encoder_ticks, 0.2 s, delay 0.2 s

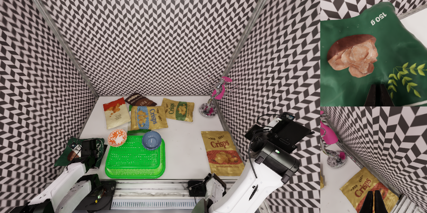R joints -48 50 75 -60 -2 -1, 171 -483 345, 56 -58 -59, -72 -70 0, 1. L joints 7 52 11 -16 -37 -43, 181 431 46, 34 66 -67, 88 -47 -1, 6. Camera -45 -55 793, 64 1 -77, 0 -100 -1
1503,2619,2896,1366,2022,2036,1,2129,2643,2178,1862,1621,1559,6

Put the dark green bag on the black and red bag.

1503,2619,2896,1366,2022,2036,18,2130,2640,2178,1862,1621,1559,21
